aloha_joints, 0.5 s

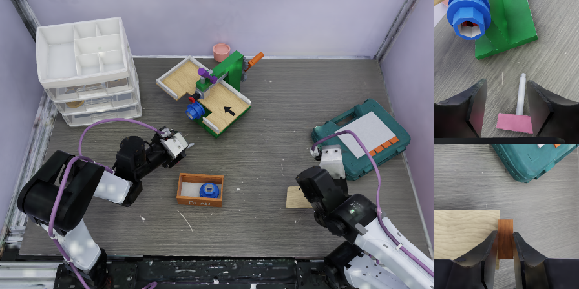R joints 35 42 31 -47 44 19, 190 -303 122, 71 -35 -62, -11 -91 39, 17. L joints -23 100 25 61 21 30, 365 102 84, 70 -68 -22, -70 -59 -40, 46. Camera -153 4 980, 49 -1 -87, -1 -100 0
[-0.396, 1.746, 0.445, 1.063, 0.367, 0.527, 0.52, 0.616, 0.739, 0.533, -0.823, 0.773, 0.336, 0.19]

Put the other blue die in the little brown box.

[-0.396, 1.790, 0.553, 1.147, 0.315, 0.505, 0.52, 0.616, 0.739, 0.533, -0.823, 0.773, 0.336, 0.01]
